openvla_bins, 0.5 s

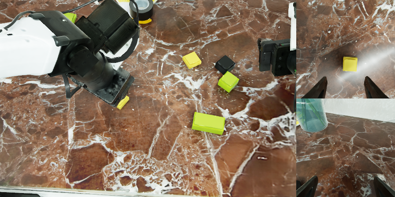R 289 -126 787, -9 -56 82, 99 -14 1, 94. L -76 -24 741, 16 22 96, 83 50 -25, 58. Camera 711, 0 -47 -88

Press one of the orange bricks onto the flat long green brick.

128 128 128 128 128 128 255 131 132 136 121 128 133 155
